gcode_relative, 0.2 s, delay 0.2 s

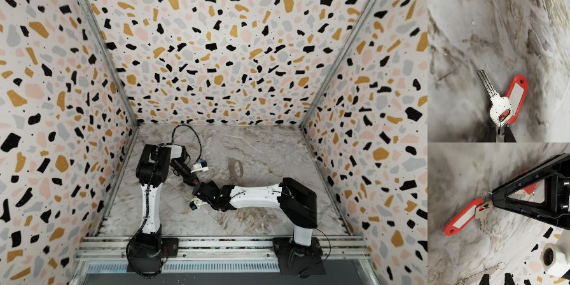R 246 74 75, 69 17 -70, 53 54 65, 13. L 280 127 16, -42 -65 -63, -75 -14 65, 8. Camera -144 77 874, 64 -3 -76, -1 -100 3

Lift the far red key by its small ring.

T1 G91 G1 X0.0 Y0.0 Z0.0 A0.0 B0.0 C0.0 S12.7
T2 G91 G1 X-1.7 Y-0.6 Z0.3 A0.0 B0.0 C0.0 S6.6
